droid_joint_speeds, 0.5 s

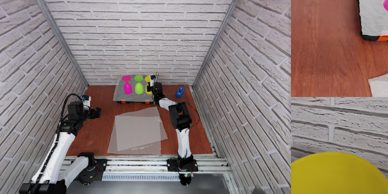R joints 20 124 86 35 0 0, 605 -90 209, 94 34 -7, 34 -94 0, 13. L joints 0 51 51 -36 0 -1, 298 304 237, 81 0 -59, 0 -100 0, 94. Camera -123 -50 891, 63 -1 -78, 0 -100 1

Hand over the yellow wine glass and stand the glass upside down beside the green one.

[0.00, 0.01, -0.02, 0.03, -0.01, 0.00, 0.44, 0.00, 0.00, 0.00, 0.00, 0.00, 0.00, 0.00]
